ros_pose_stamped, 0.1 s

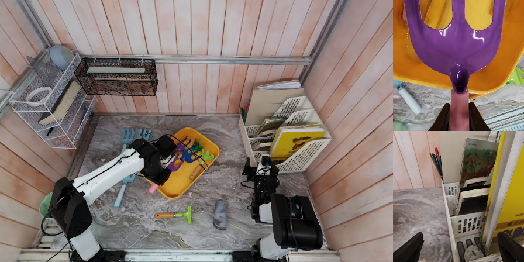R 368 -344 126, 98 -14 -15, -15 -99 1, 89. L 273 83 139, 6 -2 -100, -50 -87 -1, 21. Camera -82 -72 933, 61 1 -79, 1 -100 0
right_pose: {position: {x: 0.3677, y: -0.3441, z: 0.1263}, orientation: {x: 0.757, y: -0.053, z: 0.649, w: 0.050}}
right_gripper: {position: 0.0888}
left_pose: {position: {x: 0.2732, y: 0.0827, z: 0.1393}, orientation: {x: 0.966, y: -0.258, z: 0.034, w: 0.003}}
left_gripper: {position: 0.0214}

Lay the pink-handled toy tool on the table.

right_pose: {position: {x: 0.3677, y: -0.3440, z: 0.1265}, orientation: {x: 0.757, y: -0.053, z: 0.650, w: 0.051}}
left_pose: {position: {x: 0.2322, y: 0.1415, z: 0.1526}, orientation: {x: 0.939, y: -0.336, z: 0.064, w: 0.021}}
left_gripper: {position: 0.0000}
